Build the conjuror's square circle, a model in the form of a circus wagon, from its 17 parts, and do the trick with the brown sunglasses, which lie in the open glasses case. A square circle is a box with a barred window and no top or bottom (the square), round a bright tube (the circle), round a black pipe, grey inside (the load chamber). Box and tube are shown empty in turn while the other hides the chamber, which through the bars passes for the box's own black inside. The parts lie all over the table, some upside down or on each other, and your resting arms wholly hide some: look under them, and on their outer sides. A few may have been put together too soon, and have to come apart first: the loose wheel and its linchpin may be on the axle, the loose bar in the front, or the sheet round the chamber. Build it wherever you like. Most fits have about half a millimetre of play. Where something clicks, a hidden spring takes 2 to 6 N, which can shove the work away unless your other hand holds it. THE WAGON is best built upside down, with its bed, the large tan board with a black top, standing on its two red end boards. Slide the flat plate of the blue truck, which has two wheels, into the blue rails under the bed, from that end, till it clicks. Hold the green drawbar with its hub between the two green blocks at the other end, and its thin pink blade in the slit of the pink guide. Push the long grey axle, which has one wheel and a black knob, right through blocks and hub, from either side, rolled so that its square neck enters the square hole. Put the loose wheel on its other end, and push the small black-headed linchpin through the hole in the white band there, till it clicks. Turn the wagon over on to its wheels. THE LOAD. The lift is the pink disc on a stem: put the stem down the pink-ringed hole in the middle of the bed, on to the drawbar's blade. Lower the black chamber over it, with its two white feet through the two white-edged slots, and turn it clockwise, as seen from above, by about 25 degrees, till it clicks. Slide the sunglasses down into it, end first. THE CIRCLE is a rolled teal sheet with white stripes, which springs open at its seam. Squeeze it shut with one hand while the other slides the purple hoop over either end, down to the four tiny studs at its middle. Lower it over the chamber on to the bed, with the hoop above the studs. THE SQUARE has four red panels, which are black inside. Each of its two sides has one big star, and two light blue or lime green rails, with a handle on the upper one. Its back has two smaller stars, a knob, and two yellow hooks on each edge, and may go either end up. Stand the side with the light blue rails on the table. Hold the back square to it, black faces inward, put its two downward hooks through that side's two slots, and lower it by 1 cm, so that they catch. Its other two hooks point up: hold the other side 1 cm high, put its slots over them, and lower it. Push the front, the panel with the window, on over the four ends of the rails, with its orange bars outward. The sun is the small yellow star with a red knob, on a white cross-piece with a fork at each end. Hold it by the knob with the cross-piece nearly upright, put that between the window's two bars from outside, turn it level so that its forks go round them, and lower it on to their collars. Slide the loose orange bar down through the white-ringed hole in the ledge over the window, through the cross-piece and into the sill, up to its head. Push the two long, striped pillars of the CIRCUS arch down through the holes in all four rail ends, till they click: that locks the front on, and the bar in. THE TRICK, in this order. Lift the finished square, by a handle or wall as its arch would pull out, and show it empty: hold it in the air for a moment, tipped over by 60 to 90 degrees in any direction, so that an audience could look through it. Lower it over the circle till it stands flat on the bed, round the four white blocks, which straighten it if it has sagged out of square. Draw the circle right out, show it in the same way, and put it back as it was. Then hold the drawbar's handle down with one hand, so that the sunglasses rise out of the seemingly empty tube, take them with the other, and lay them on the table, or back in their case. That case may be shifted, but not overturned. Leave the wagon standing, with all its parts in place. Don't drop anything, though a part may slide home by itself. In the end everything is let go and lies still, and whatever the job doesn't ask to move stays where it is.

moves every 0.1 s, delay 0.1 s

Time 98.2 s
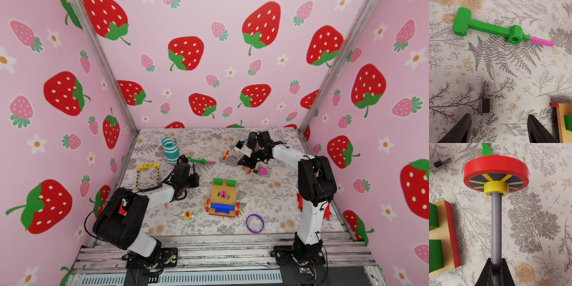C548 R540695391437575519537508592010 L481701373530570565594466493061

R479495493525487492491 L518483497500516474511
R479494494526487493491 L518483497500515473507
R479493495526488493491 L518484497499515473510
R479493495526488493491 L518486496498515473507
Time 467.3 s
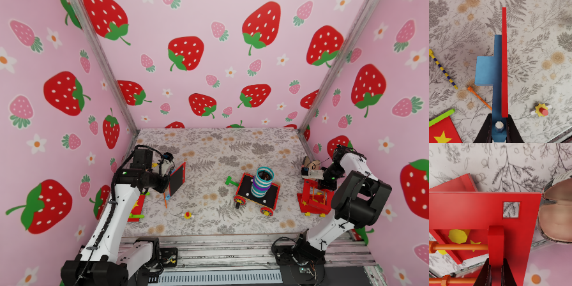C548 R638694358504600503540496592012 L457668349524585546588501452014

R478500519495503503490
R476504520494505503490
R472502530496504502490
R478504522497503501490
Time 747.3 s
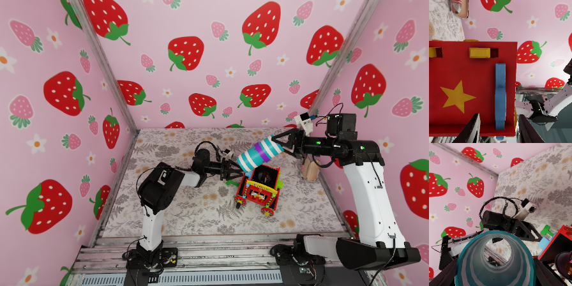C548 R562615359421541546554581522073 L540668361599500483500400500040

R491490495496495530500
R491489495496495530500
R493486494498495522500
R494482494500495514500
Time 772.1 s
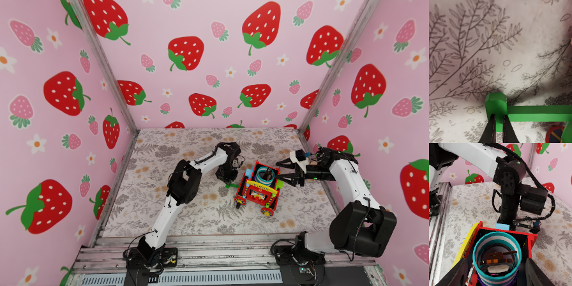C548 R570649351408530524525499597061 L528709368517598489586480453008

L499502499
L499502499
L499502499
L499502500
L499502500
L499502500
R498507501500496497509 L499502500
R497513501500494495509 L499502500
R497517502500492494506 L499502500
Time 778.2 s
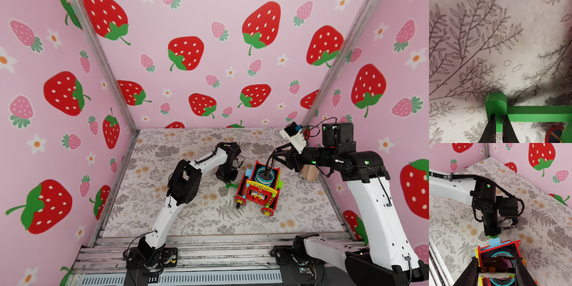C548 R561620351436556553564500577038 L528709368517598489586480453008

R503489506505503502500
R502490506506502501500
R501491504505502501500
R500493503504501501500
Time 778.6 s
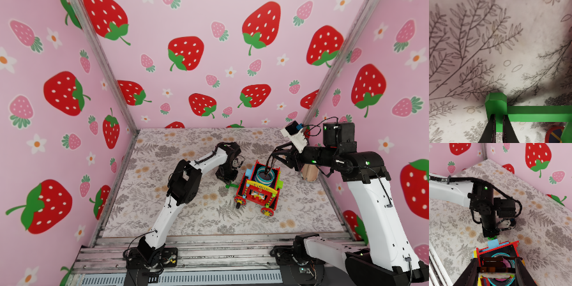C548 R562619352437554555565499576038 L528709368517598489586480453008

R501496502
hold
R500502501
R499503500
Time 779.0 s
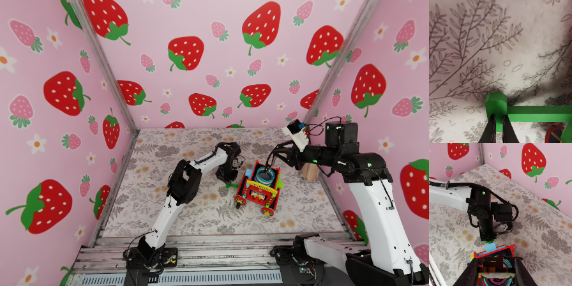C548 R562617353437551558566497575038 L528709368517598489586480453008

R499503500
R499503500
R499503500
R499503500
R500503500
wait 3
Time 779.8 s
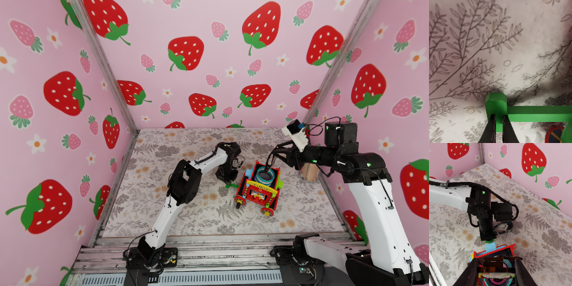C548 R562618353437552558566498575038 L528709368517598489586480453008

hold
L500496500
L501490499
L501485499
L500480500
L500475500
L501470500
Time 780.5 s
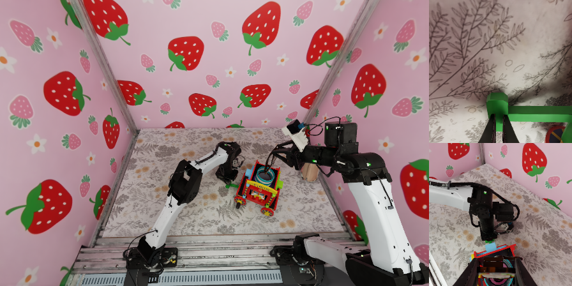C548 R562618353436552557566498575038 L527709368513598488587482453008

L502465499501500497500
L503462499501500496500
L503458498501500496500
L504453498501500496500
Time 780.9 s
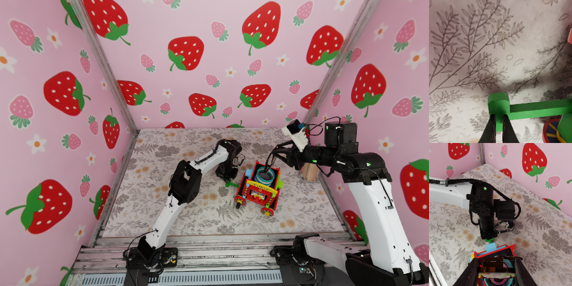C548 R562618353436552557566498575038 L527705369513598488587483453008

L503460498501500496500
L502470496501500496500
L500479494500500497500
L501481495500500497500
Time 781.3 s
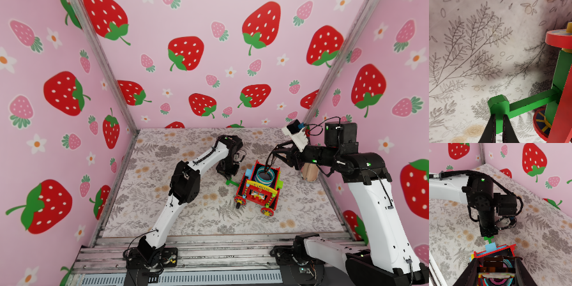C548 R562618353436552557566498575038 L528699370513598489587483453008

L501481496500500496500
L501480496500500496500
L503481497501500496500
L504481497501500496500
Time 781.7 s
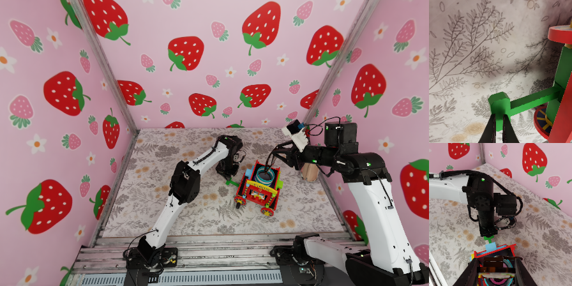C548 R562618353436552557566498575038 L527699369512598488587483453008

L504482499502500496500
L504483501502500496500
L503487502502499496500
L503493502502500498500
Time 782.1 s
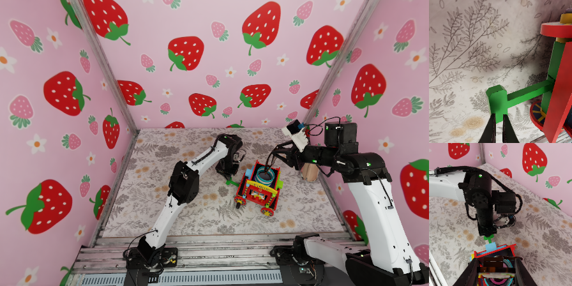C548 R562618353436552557566498575038 L527696368515598488586481453008

L502499501
L501503501
L500504502
L500504502
L500504502
L500504502
L500504501
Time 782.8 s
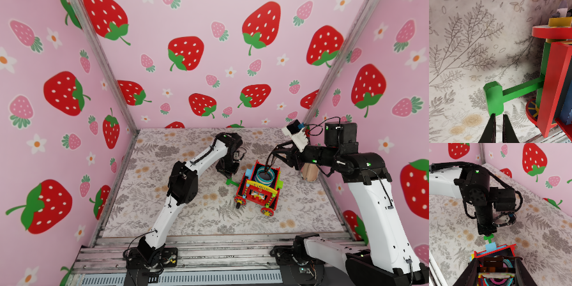C548 R562618353436552557566498575038 L528693368516598489586480453008

L500504501
L499504501
L499504500
L499504500
R504495508502497493500 L501500490506500497500
R507490517504494487500 L503496480512501493500
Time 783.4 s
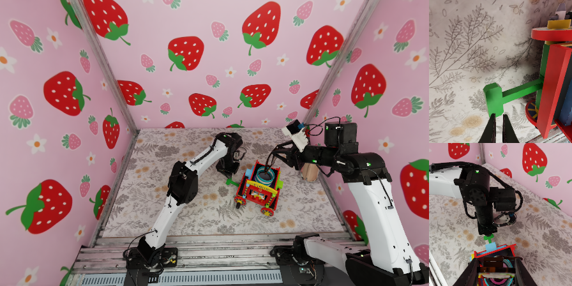C548 R562618353437552557566498575038 L528694368517598490586480453008

R510485523507492482500 L505490472518501489511
R511487523507490480500 L516475479526502483511
R512499518505489477500 L521472489528501480513
R513503515505489476500 L519477494527500482507
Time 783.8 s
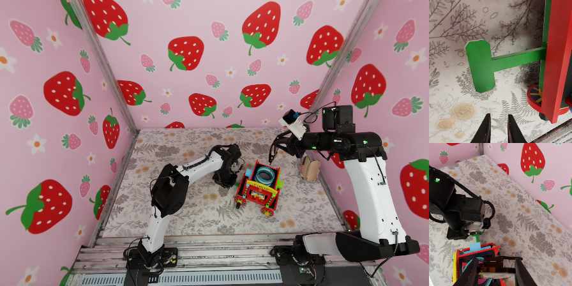C548 R564614364441560554557483580038 L526694353523597502583481448021

R513517514502488475500 L516484496523499484509
R514527515499489475500 L514486494521499486506
R514536515497490475500 L513485493520499486509
R514540515496490475500 L512482492520499486506
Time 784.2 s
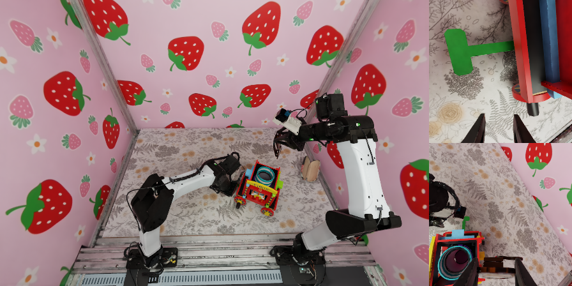C548 R566619369448570549544473586038 L527693348532593517581482444030

R512529509498493481500 L511482498516499488500
R511530510498493482500 L511482496517499488509
R510532510498493482500 L511482492519499487509
R508532510496494484500 L508485489517499489505
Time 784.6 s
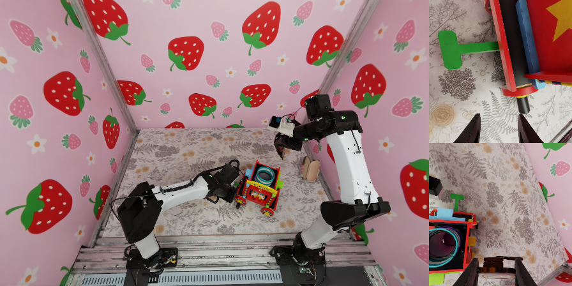C548 R570629373458580543532469589038 L528691344540587529579483441040

R507538513495493482500 L509482488518499487508
R507540515495493481500 L510479491520498485508
R506535512496493483500 L507481492518498487500
R507536514496493482500 L509479490518498486508
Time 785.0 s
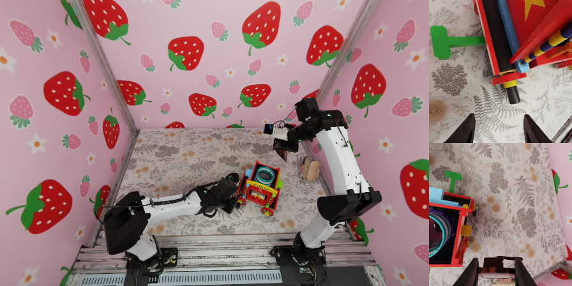C548 R572640377469588536521470593038 L528691336546579540577486437050

R508538516497493481500 L510477490519498485508
R507534513497494483500 L507480491517497486500
R507537514496493483500 L507479489518497486500
R508537516496493482500 L507477489519497485500
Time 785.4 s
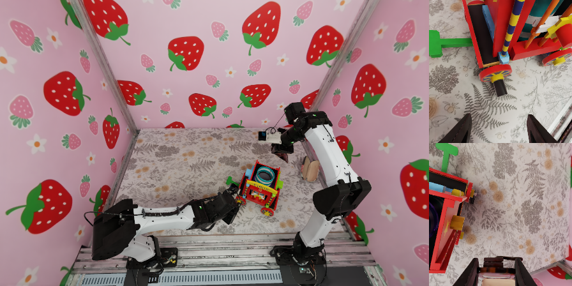C548 R574651381480593530511472595038 L529689329553569549575490434057

R507533514497493483500 L506479490517497486500
R507537514496493482500 L505478489518497485500
R508538514495493480500 L505476489519496484500
R508533513496493482500 L504477489517497485500
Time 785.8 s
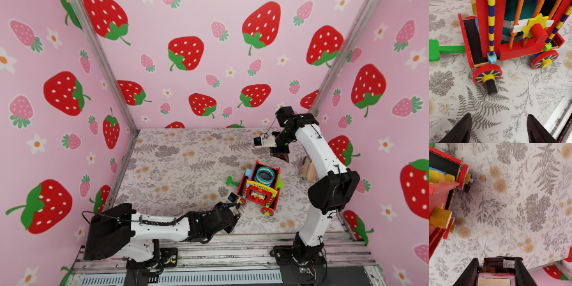C548 R576662386492597525501475597038 L530688323559557558573494432057

R509537513495493481500 L504475488517497484500
R510538513495493480500 L503473488518497483500
R509533511496493482500 L502475489517497485500
R509536512495493481500 L502476486517497486500
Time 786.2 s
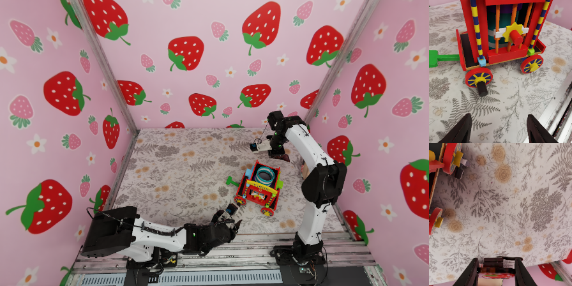C548 R578675391507598520491480598038 L531686315565540564571497430057

R510537513494492480500 L502477486518496485500
R509532511495493482500 L500482487516496487500
R509534512494492481500 L498484495511496490500
R509531513496492481500 L498481503507496491500
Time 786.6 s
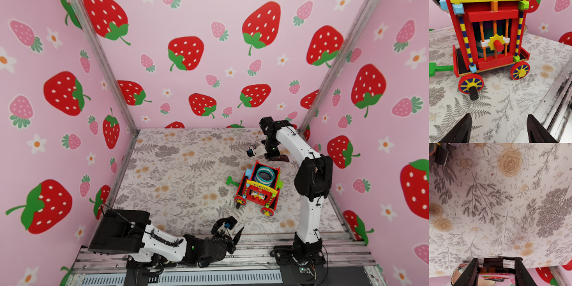C548 R580687395520597515482488598038 L532685309568525568570501429057

R508523510497494484500 L499483504504497493500
R507520510497494484500 L498489503503498495500
R506516510498494485500 L498493502503498497500
R506515510497494486500 L497495502502498498500
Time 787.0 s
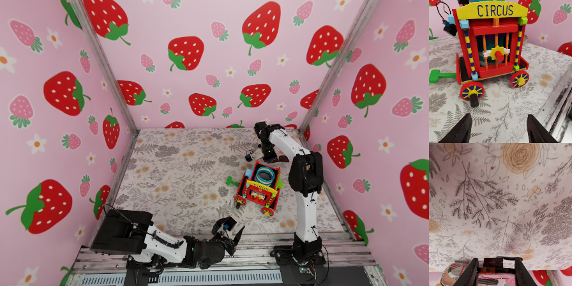C548 R582695398529595513477494597038 L532681310568521570572499430057

R504511507498495488500 L498497502
R504508506498496489500 L498499501
R504506504498496490500
R503506504498496490500
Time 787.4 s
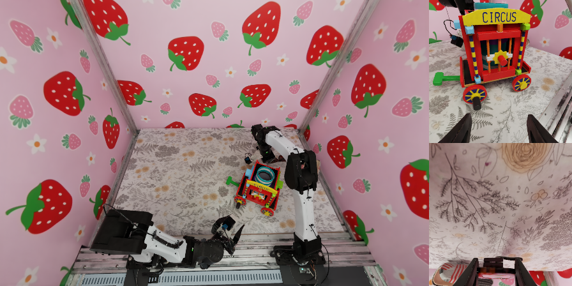C548 R584700400536593512474497596038 L531680311567518572573499432057

R503507503498496490500
R502506503498496491500
R502505503498496491500
R502505504498496491500
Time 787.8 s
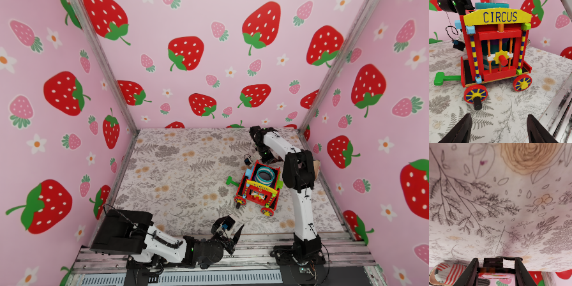C548 R584703401540591512472500596038 L531680311567518572573499432057

R502503502498497492500
R501501501498497493500
R501498499498497494500
R501497499499498494500
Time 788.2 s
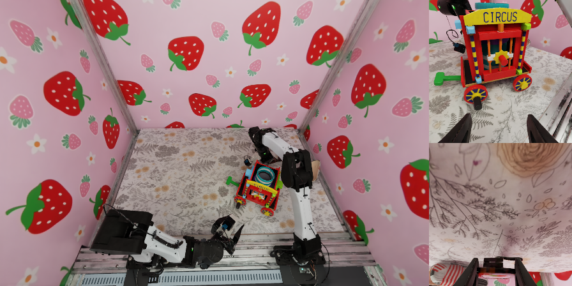C548 R585704402542590512471501596038 L531680311567518572573499432057

R501498498499498494500
R500498498499498494500
R500498498498498495500
R501499498498499497500
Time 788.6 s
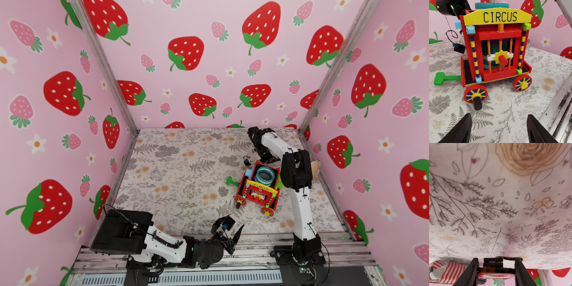C548 R584704403544589513470501595038 L531680311567518572573499432057

R503500497
R503500497
R502500497
R501501498
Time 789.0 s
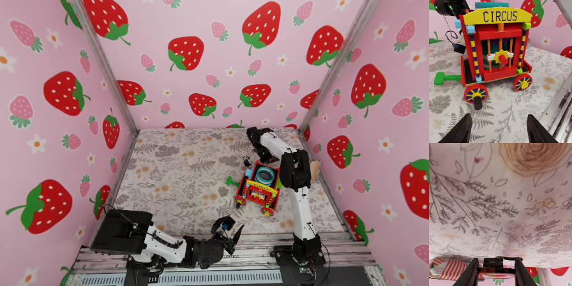C548 R585704402546588512469503595038 L531680311567519572573500432057

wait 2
R501506499
R501509500
R502512500
R501513501
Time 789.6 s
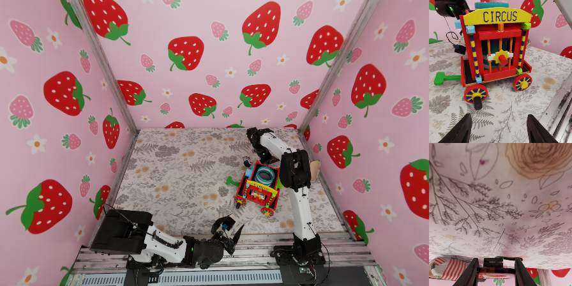C548 R585704402546588512469504595038 L531680311567519572573500432057

R501513502
R500512503
R500511503
R500512502
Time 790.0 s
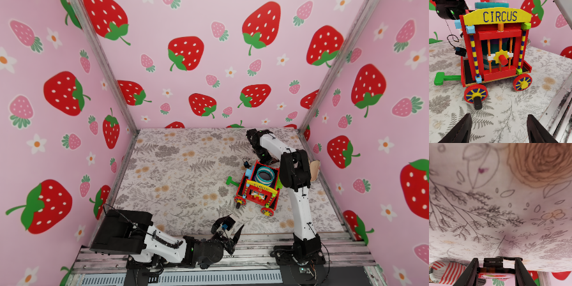C548 R585707402546588512468504595038 L531680311567519572573500432057

R500512501
R500510501
R500508501
R500506501
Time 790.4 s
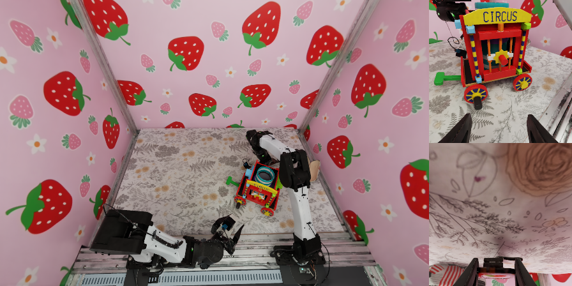C548 R585708402546588512468504595038 L531680311567519572573500432057

R500506501
R500506501
R500505501
R500505500
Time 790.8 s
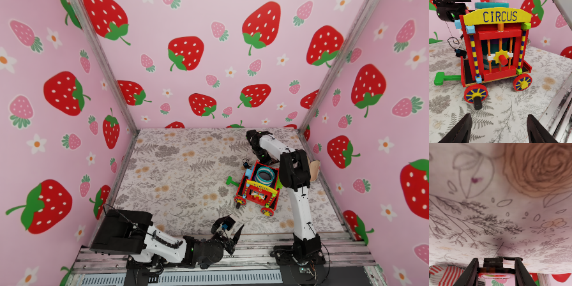C548 R585709402546588512468503595038 L531680311567519572573500432057

R500504500
hold
hold
hold
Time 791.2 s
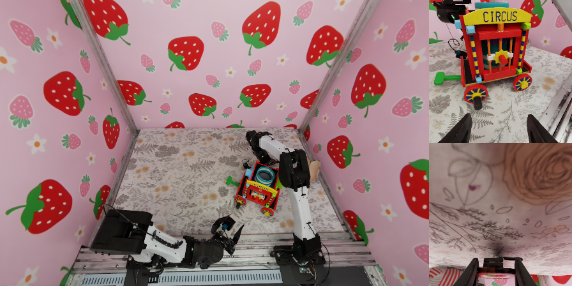C548 R585710402546588512468503595038 L531680311567519572573500432057

hold
R500500499500500500532
R500500500500500500532
R501499500500500500520
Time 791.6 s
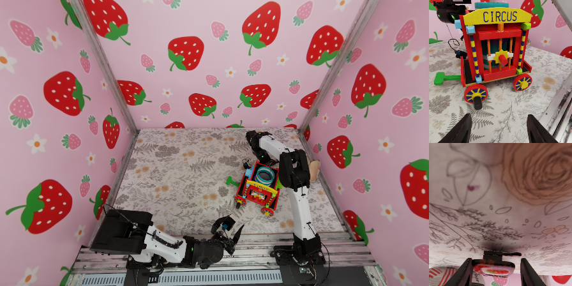C548 R585710402546588512468503595060 L531680311567519572573500432057

R500499500
hold
hold
hold
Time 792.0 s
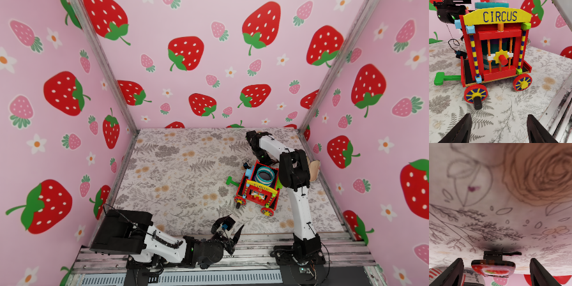C548 R585710402546588512468503595070 L531680311567519572573500432057

R498496499
R495493499
R491482498
R488471497
R487460497
R487454495
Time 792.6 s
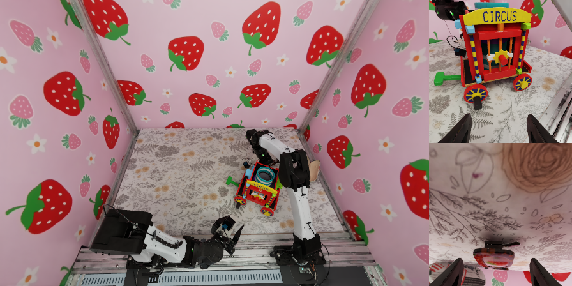C548 R584706402546588512469503595070 L531680311567519572573500432057

R488452492
R490450491
R494466489
R496483488496500499500
